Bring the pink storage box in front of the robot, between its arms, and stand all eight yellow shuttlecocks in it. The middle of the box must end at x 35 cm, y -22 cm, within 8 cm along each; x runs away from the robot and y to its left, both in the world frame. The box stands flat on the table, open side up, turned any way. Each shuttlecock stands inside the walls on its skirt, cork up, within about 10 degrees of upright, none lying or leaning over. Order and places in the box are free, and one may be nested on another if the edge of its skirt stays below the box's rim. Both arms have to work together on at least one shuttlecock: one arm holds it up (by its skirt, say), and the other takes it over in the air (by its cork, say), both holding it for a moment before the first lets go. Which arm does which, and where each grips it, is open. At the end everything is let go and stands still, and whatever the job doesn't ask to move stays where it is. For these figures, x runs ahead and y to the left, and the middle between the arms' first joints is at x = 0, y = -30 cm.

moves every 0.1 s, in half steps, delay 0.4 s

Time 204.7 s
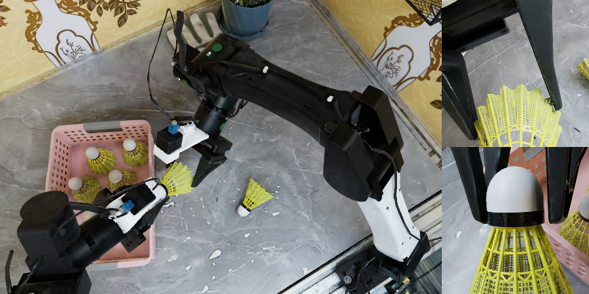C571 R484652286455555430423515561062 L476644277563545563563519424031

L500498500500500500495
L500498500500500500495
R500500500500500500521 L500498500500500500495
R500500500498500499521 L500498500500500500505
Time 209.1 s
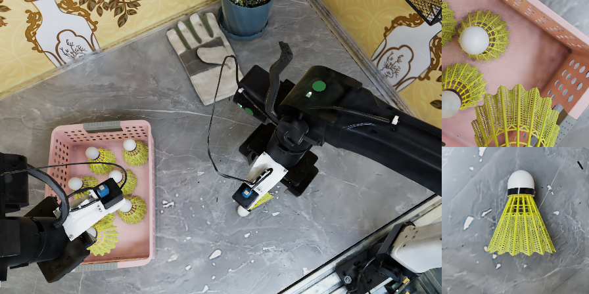C571 R525652286488598483424501564082 L448642257518598512562499421025

R503528504 L502526505
R505554507 L505554507
R507578508 L506580506
R501582512 L506588506
R492580514 L505580512
R488574514 L504570514507500499500
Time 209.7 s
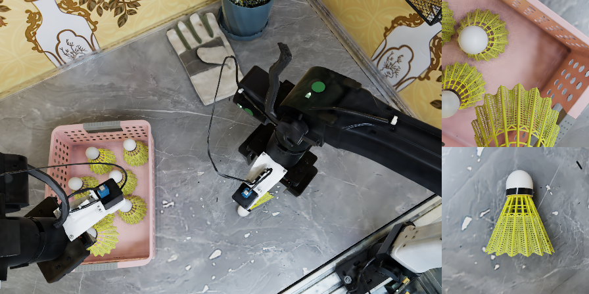C571 R525654286488598483424502564082 L448643257518598512562498421025

R486560513 L504558514507500499500
R485548510 L504550514507500499500
R486540506 L506544510
R489536503 L505538507
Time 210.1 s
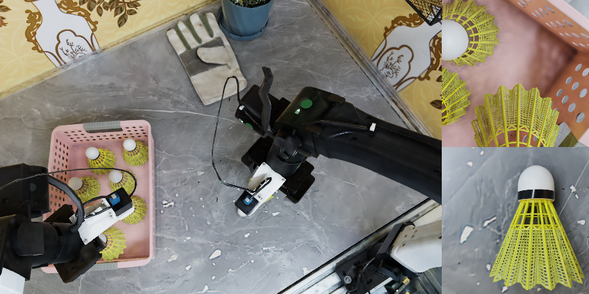C571 R527668285490598482424504565082 L448657256518598509562496422025

R493530501 L507530504
R494526499 L507528504
R495526497 L507528499
R496528495 L508530498
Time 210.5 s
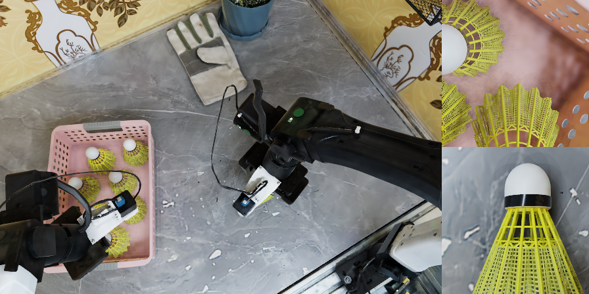C571 R526674286488598483424502565082 L448663257518598511562498421025

R497528494 L509530496
R497526494 L508528498
R497520494 L508522498
R497516496 L508518498
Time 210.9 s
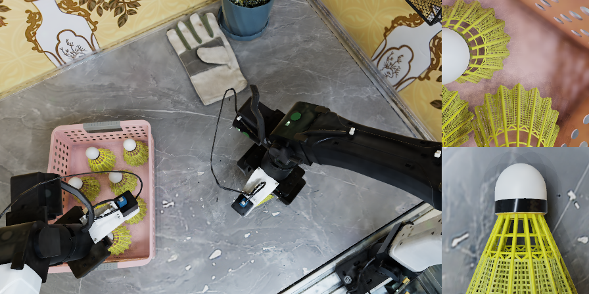C571 R525677286487598484424501565082 L448666257518598512562499421025

R500512496 L507514495
R500512496 L508514493
R503512495 L509512491
R503510495 L509512491
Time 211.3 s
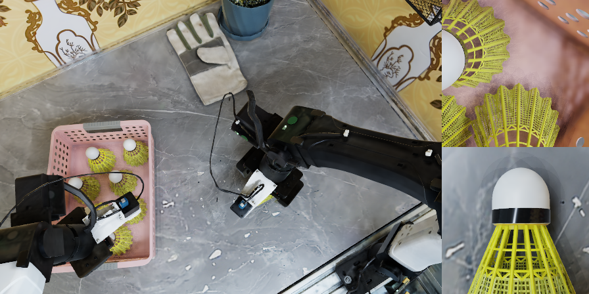C571 R525679286487598484424500565082 L448668258518598513562499421025

R503508495 L507508495
R500504496 L505504498
R499502497 L504500500
hold
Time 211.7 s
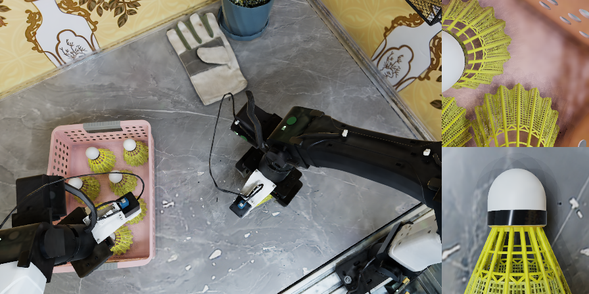C571 R525680286487598484424501565082 L448669257518598512562499421025

hold
hold
hold
hold
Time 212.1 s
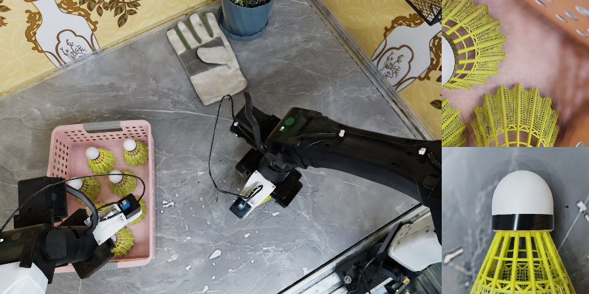C571 R525680286488598483424502564082 L448670257518598512562498421025

hold
R501500498500500500495 L500500500500500500522
R501500498500500500495 L500500500500500500522
R501500498500500500490 L500500500500500500514
R498498499500500500490
R497498501500500500490
R497498501500500500490
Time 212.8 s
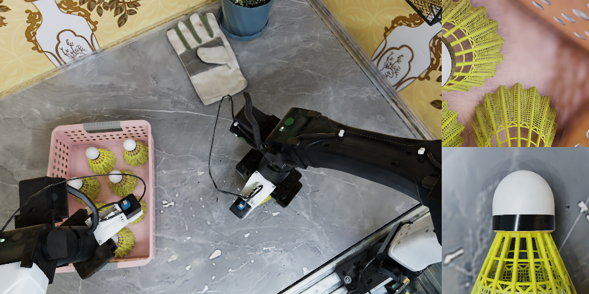C571 R525680285488598483424502565079 L448670257519598512562498422039

R499498502500500500490
R499498502500500500490
R499498502500500500495
R499498502500500500495
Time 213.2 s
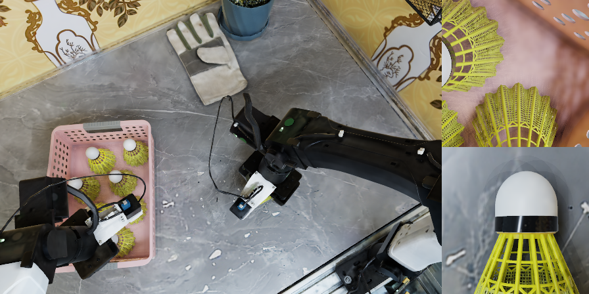C571 R525680285488598483424502565063 L448670257519598512562498422045

R499470502500500500495 L496478498
R497440501500500500505 L496458495
R498416499495500504500 L496440498510500490500
R502402496493502510500 L496428503519500481500
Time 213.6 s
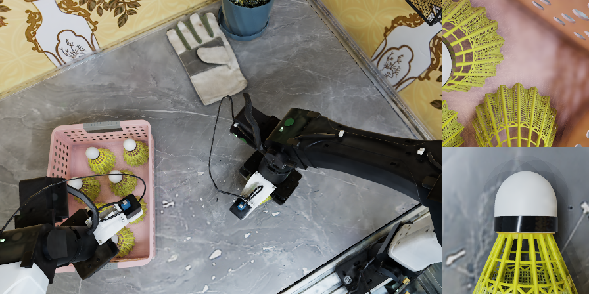C571 R525680285488598483424502565062 L448670257519598512562498422046

R501398489482504517500 L498422504526498473500
R498398487472506526500 L502420505529500470500
R476412485465506531500 L513424509530504469500
R455426478463506535500 L518426512533504468500
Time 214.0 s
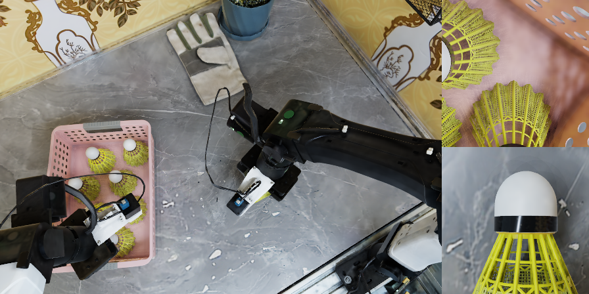C571 R523672286487598482424502565062 L449666256522596514563497422046

R431446472462504536500 L525428513533504468500
R419466473460504536500 L528430515533504468500
R412478473459506535500 L532432517533504468500
R405476478460508537500 L532436517534504466500
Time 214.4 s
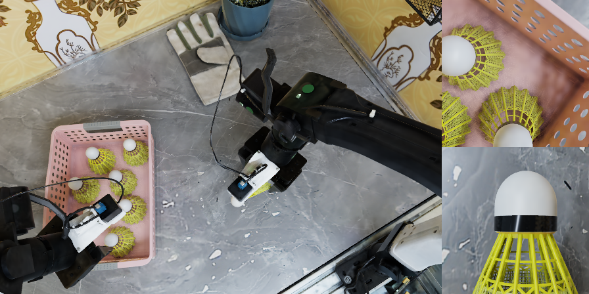C571 R519659286473592471427500569062 L449657257536590526564496424046

R396470483462510541500 L531436519534502466500
R392466485465510545500 L530434521534500466500
R421470491474508536500 L520446518527500476500
R426468494478508533500 L517446518526500477500
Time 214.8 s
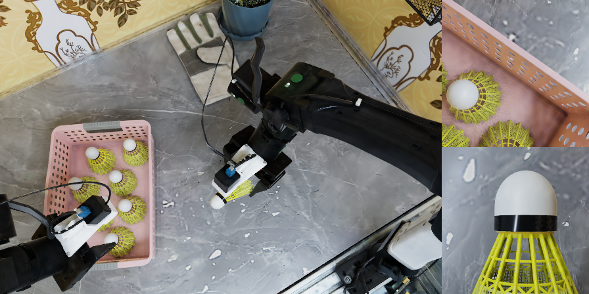C571 R510657283461582457429503570062 L453649258548580536564496423046

R430470494477508531500 L514450517525498479500
R430474494477506531500 L513452514525498479500
R448480495483504523500 L508458511520498484500
R456482497484504521500 L505458512519498485500
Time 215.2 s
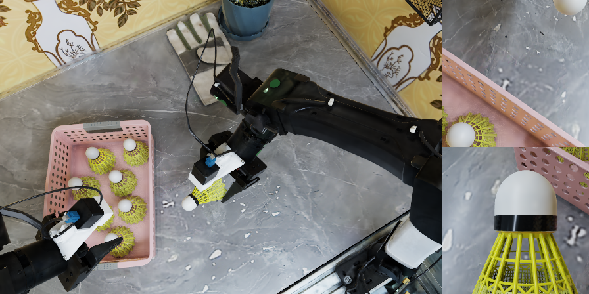C571 R497656281448567447432504573062 L457643260558568544563496422046

R462482498487504520500 L505462512518498487500
R464488494486502517500 L504464509517498489500
R470492493487502516500 L504466509516498491500
R472494494488500514500 L502466508515500492500
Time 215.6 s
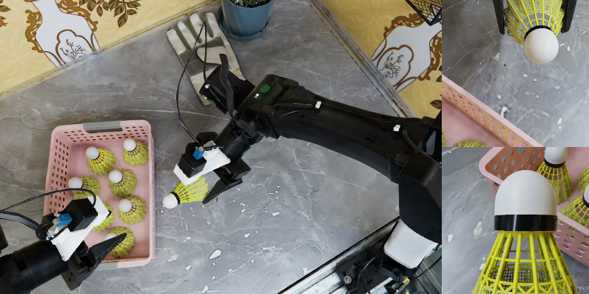C571 R488653280439556444434504575062 L460639262564558550563496423046

R475492496489500512500 L502468508515500492500
R474492497491500513500 L503468506515500492500
R477492497491500513500 L502470505514500494500
R481492497493500512500 L500472504514500496500
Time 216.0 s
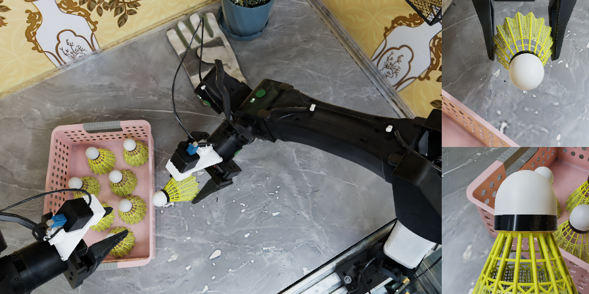C571 R484652279435549442435504576062 L461637263567553552564495423046

R488494496495500509500 L497476505513500498500
R495496497496500507500 L498480504512500499500
R496496498 L496480503509498500500
R497496496 L496480503509498500500
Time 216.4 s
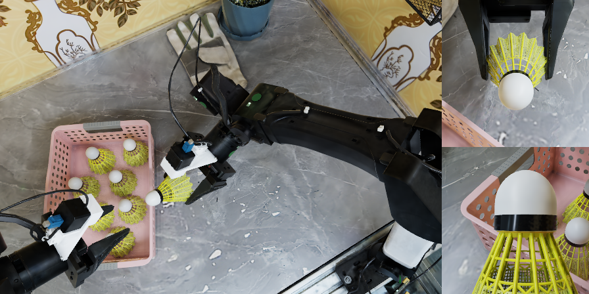C571 R482652279433545441436505576062 L462636263568550553564495423046

R496496498 L496482503509500500500
R499496497 L496490503
R498496499
hold
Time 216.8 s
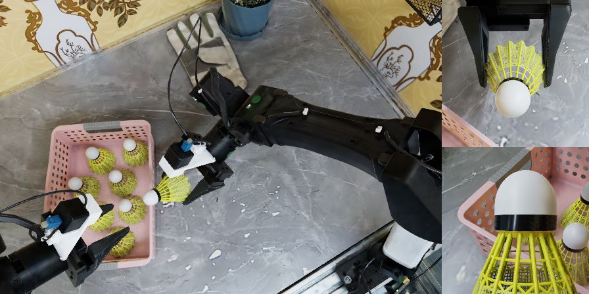C571 R481652279432543441436506577062 L462634263568548555564497423046

hold
hold
hold
hold
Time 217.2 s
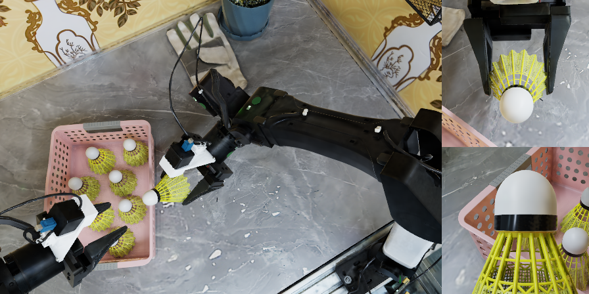C571 R481652279432541440436505577062 L461633264569546556564498423046

L515514515
L532524529
L544536540
L548542546
L534540548495494502500
L524534545495492502500
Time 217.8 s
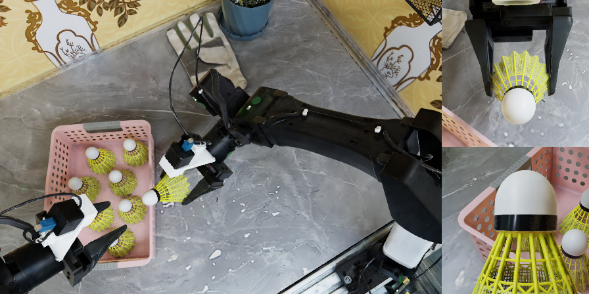C571 R480651279431541440436505576062 L463633265569545557563500423046

L517528536496490503500
L513526530496492503500
L510524524496492503500
L508524523496492503500
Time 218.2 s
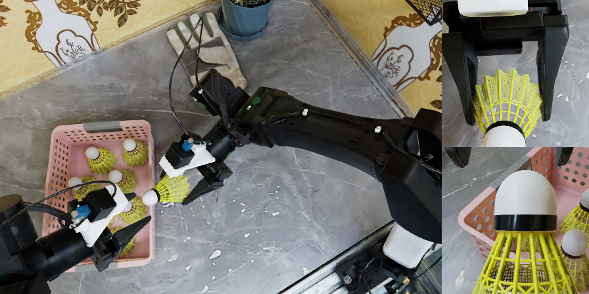C571 R480651279431541440436505576062 L470637269571545554561499421046

L505522516496494503495
L502520513495494504495
L499518511494494503490
L500516509494494503490
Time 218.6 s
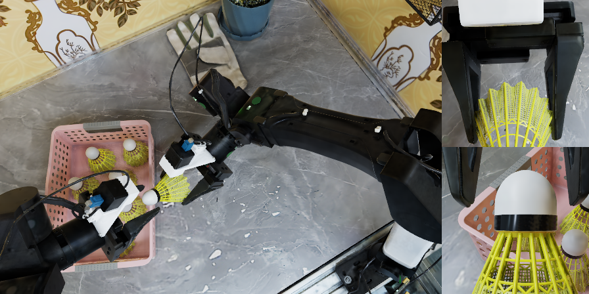C571 R480651279431541440436505576062 L473639272570545555562499422046

L500516509495496502490
L500516509495496502490
L499514506496496503490
L500506504499498502490
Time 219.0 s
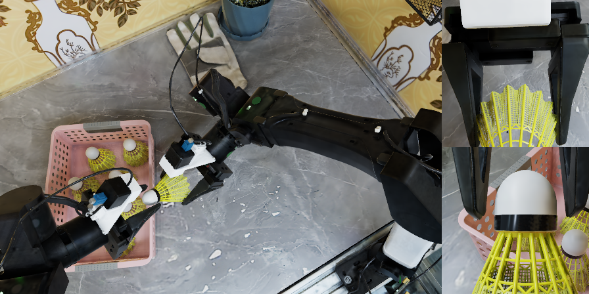C571 R480651279431541440436505576062 L473640273570545556563499422036

L497504505499498502490
L498504504499498502495
L498504504499498502495
R501498498500500500520 L498504504499498502495
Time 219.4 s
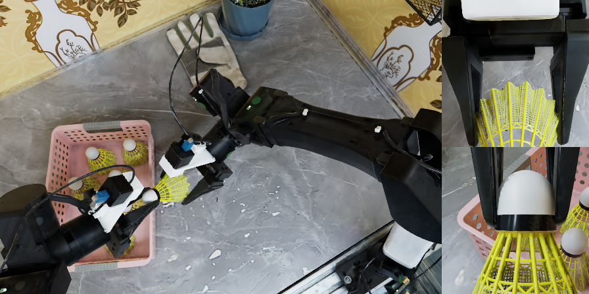C571 R480652279431541440436505577062 L473641273570546555563498423025

R501498498500498500520 L498504504499498502505
R501498498500498500512
L499494497
L502490496
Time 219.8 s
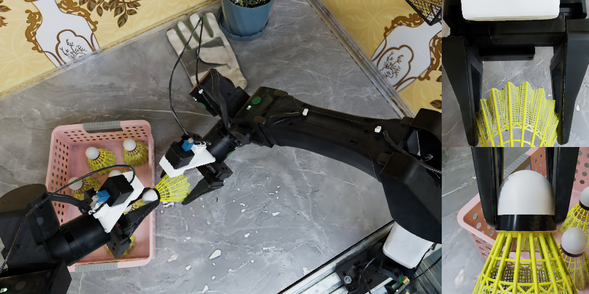C571 R481652279431542440436505577069 L473642274569547556564498423024

L503490495
R502498505 L485474481499504502500
R506498510 L465460468496504507500
R510498515 L442450460487504520500
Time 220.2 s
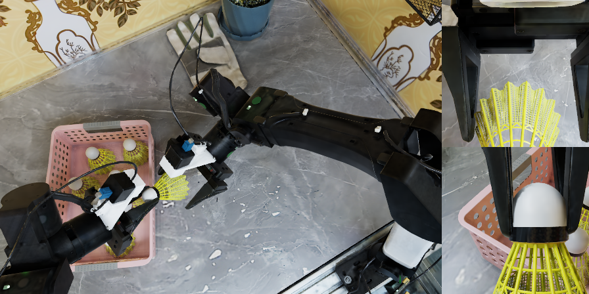C571 R481652279432542440436505576081 L473643274567548556565498424024

R516500517 L430448453479504530500
R522506519 L419460452472502539500
R523508521 L417484444461502543500
R520506522 L420518434450504542500
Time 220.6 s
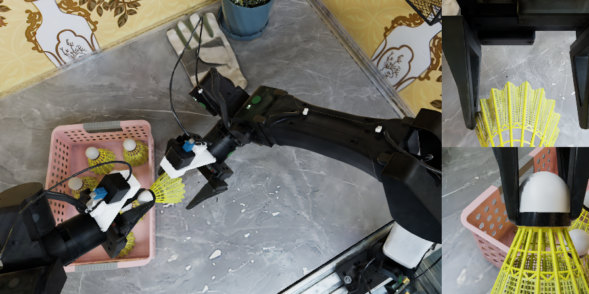C571 R481651279432541439435503576081 L470641273567551554565496424024

R518504521 L417532430446504541500
R518504521 L416542428448504542500
R520506522 L418544429450504543500
R518508521 L423548432453504541500
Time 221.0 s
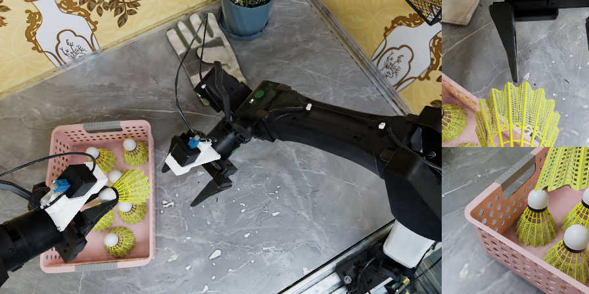C571 R483651280432541439434503575081 L456630271554568550566504425024

R517508518 L432546441457504538500
R516508517 L440540447462504532500
R510506515 L458526459473502522500
R509506514 L464520465477502517500
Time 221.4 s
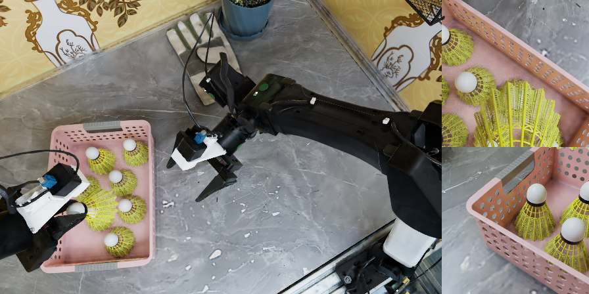C571 R486650282432541439434503575081 L443634264538586534565502424024

R509506514 L469516470481502515500
R509506514 L469514472481502515500
R509506514496504498500 L471514473482500513500
R509506514496504498500 L473512474483500511500
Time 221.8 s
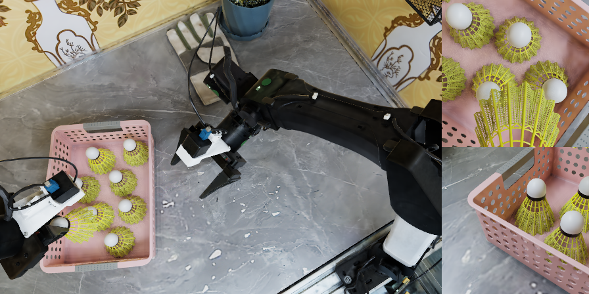C571 R487650283432541439434502575081 L436639260526594522564500423024

R509506512496504498500 L476512473484500509500
R509506512 L477510476484500509500
R509508512497504496500 L478510477485502508500
R509508509496504495500 L484508480487502507500
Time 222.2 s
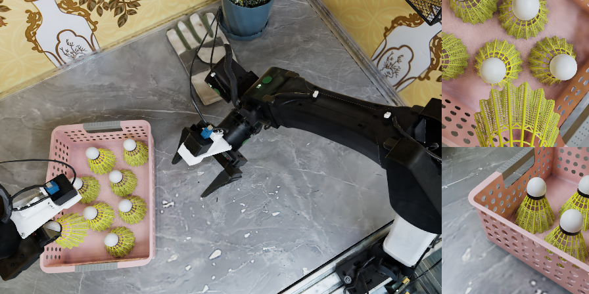C571 R487650284432541439434502575081 L433640259520596519564501423024

R509508509497504496500 L488506480489502503500
R507508508 L493502480490500502500
R507508508 L494502481491500500500
R507508508 L496502482491500500500
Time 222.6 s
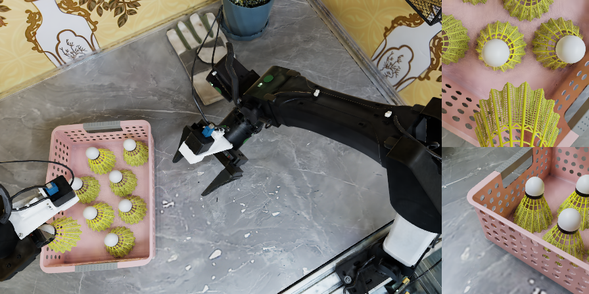C571 R488650285432541439434502575081 L430642258516598515564501423024

R505506503 L496502482491500500500
R504506500 L497502485492500498500
R502506496 L498502490
R502506496 L500502496
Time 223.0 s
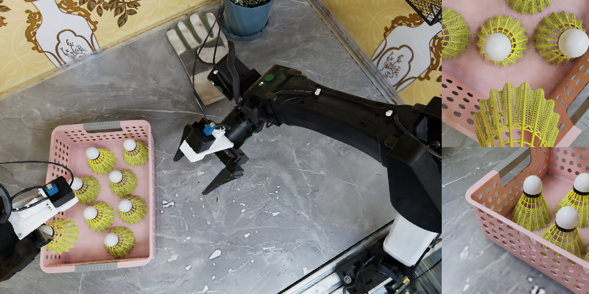C571 R488650286431541440435502576081 L430642257515598514564501423024

R501506498
hold
hold
hold
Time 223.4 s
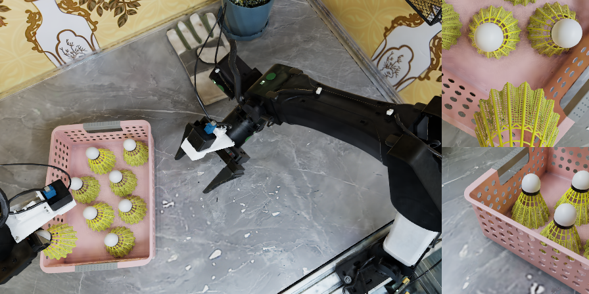C571 R489651286431541440436503576081 L429642256515598511564498423024

L498526504
L497554505
L498580504503500499500
L497588505
L496558512509500500500
L493544517512500502500
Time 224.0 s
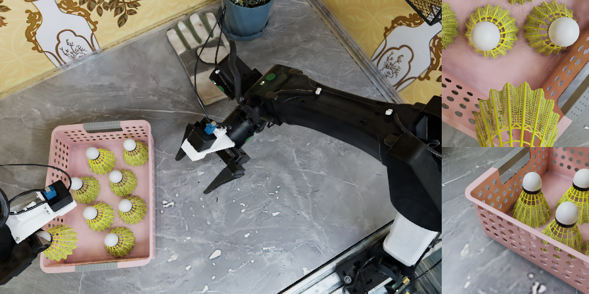C571 R489651286431541440436504576081 L429645255516598509564497423024

L494542515511500501500
L498542508506500501500
L501538507506500501500
L501536507
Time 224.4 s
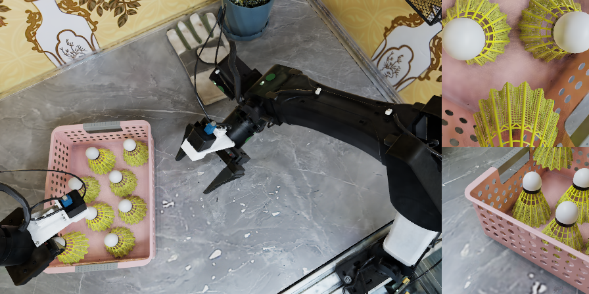C571 R489651286431541440436504576081 L429656254517598508564495423024

L503530504
L503526504
L503524504
L504528502
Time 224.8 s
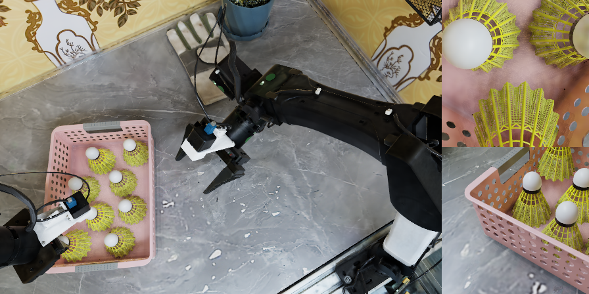C571 R489651286431541440436504576081 L429662255516598510564498423024

L503530499
L504530497
L504530497
L504524497
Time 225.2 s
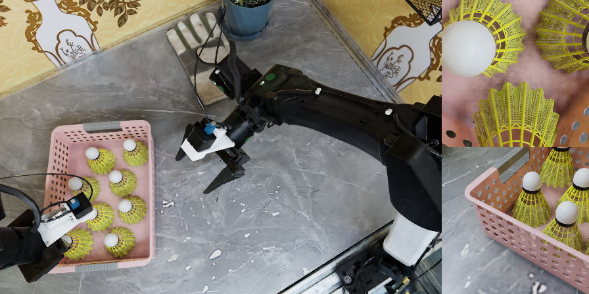C571 R489651286431541440436504576081 L428665256515598511564499423024

L504518497
L504514497
L505512496
L504510497
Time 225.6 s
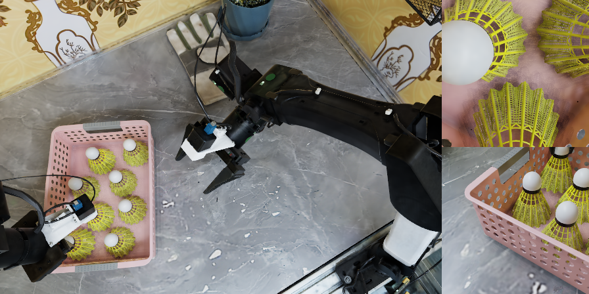C571 R489651286431541440436504576081 L429667256515598511564499423024

L503504499
hold
hold
hold
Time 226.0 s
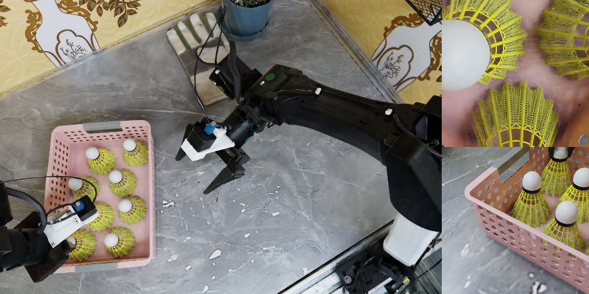C571 R489651286431541440436504576081 L429669255515598511564499423024

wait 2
L503500499499500497515
L503500499499500497515
L502500501501500498510
hold
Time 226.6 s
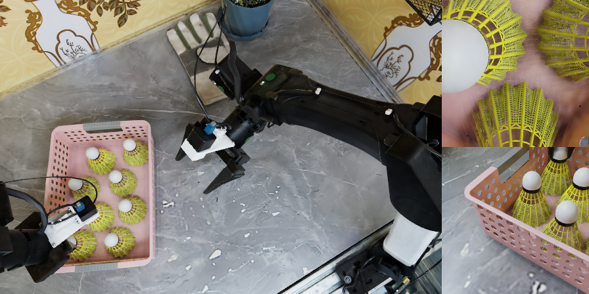C571 R489651286431541440436504576081 L429669255515598511564499423024

hold
hold
L496474498
L496446495
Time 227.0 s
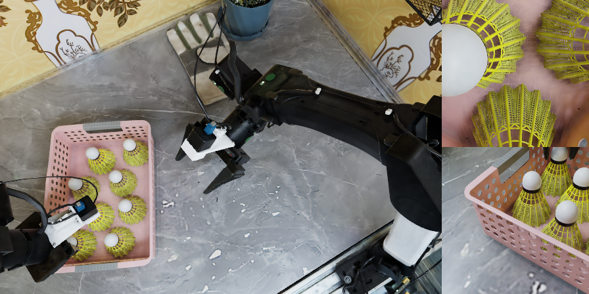C571 R489651286431541440436504576081 L429669255516598511564498423038

L490422493
L486404488
L480406469
L477410454
L473420440499502502508
L471428437499502502508
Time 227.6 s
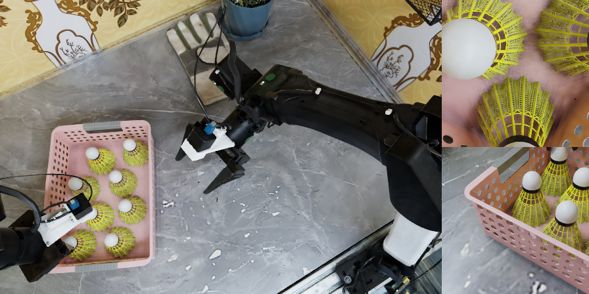C571 R489651286431541440436504576081 L427663256517598511564498423038

L472436437502504501511
L476442444502504501508
L483446452504506502505
L491456470505506503500
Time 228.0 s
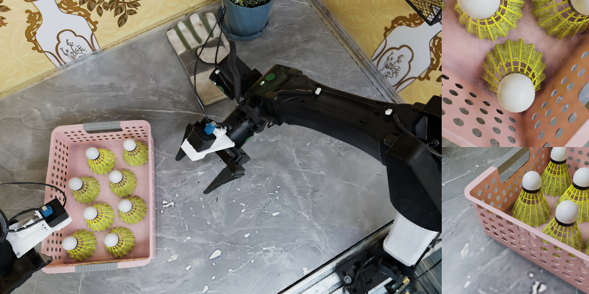C571 R489651286431541440436504576081 L423654250517598511565497424043

L495460475505506503508
L495462479504504505507
L493462480504504505500
L493462480504502505500
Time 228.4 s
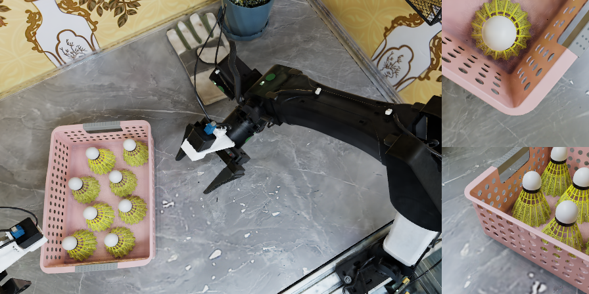C571 R489651286431541440436504576081 L418649242518598510566496425052

L493462480504502505500
L494462481504502505500
L493464483504502505500
L495464484506502506500
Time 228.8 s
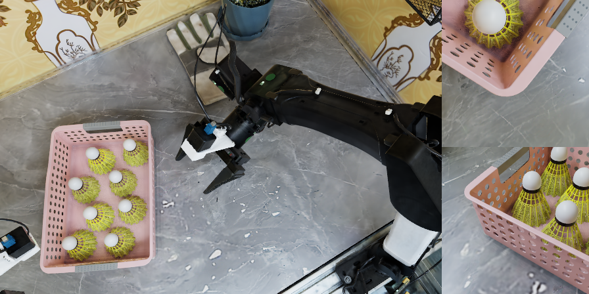C571 R489651286431541440436504576081 L416647239518598510565495424059

L498468487504502505500
L502470492504502505500
L503472495504502505500
L502474496504502505500
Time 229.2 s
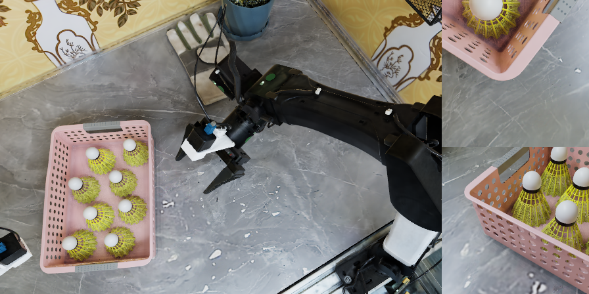C571 R489651286431541440436504576081 L414646236519598509565495424059

L502474496504502505500
L502474496504500505500
L502478496504500505500
L502486496
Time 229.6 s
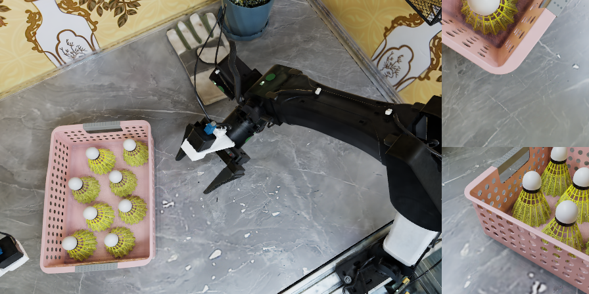C571 R489651286431541440436504576081 L414645236519598509564495424059

L501494498
hold
hold
hold
